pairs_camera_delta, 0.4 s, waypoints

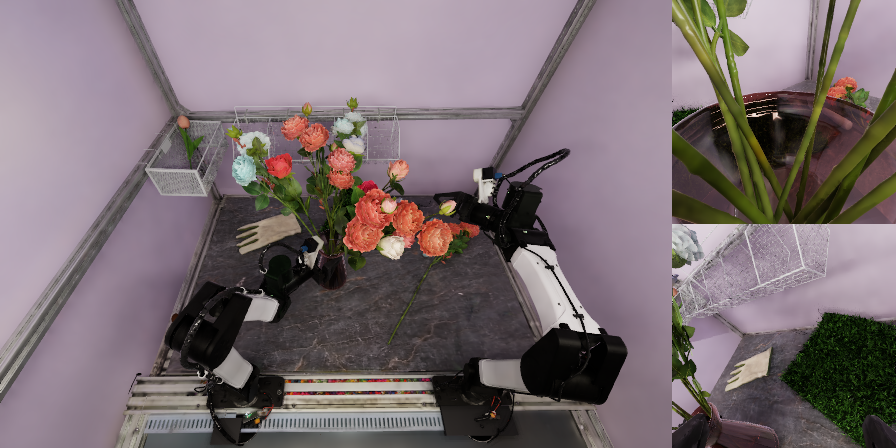R 303 -65 762, -62 -40 68, 71 10 70, 90. L -16 86 843, 75 -48 46, 66 57 -48, 66. Camera 880, 0 -63 -78

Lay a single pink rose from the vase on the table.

R: position x=-69 y=-24 z=-105 rotation rx=+22.0 ry=-12.8 rz=-12.2 grip=+1 | L: position x=+0 y=+0 z=+0 rotation rx=+0.1 ry=+0.0 rz=+0.1 grip=-2
